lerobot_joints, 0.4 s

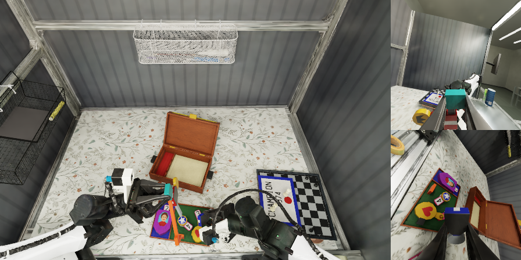R joints 49 31 13 -14 -14 -60, 129 -90 116, 36 78 -51, 73 11 67, 33. L joints -49 55 18 65 34 -30, 120 24 337, 7 -92 39, -98 2 22, 31. Camera -122 -49 882, 63 -1 -77, -2 -100 0
{"right_j1.pos": 48.5, "right_j2.pos": 30.6, "right_j3.pos": 13.3, "right_j4.pos": -14.1, "right_j5.pos": -13.7, "right_j6.pos": -60.1, "right_grip.pos": 35, "left_j1.pos": -48.9, "left_j2.pos": 54.8, "left_j3.pos": 17.9, "left_j4.pos": 65.1, "left_j5.pos": 33.8, "left_j6.pos": -29.8, "left_grip.pos": 33}

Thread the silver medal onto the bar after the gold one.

{"right_j1.pos": 45.4, "right_j2.pos": 37.6, "right_j3.pos": 12.2, "right_j4.pos": 4.8, "right_j5.pos": -29.7, "right_j6.pos": -77.1, "right_grip.pos": 0, "left_j1.pos": -48.9, "left_j2.pos": 54.8, "left_j3.pos": 17.9, "left_j4.pos": 65.1, "left_j5.pos": 33.8, "left_j6.pos": -29.8, "left_grip.pos": 0}
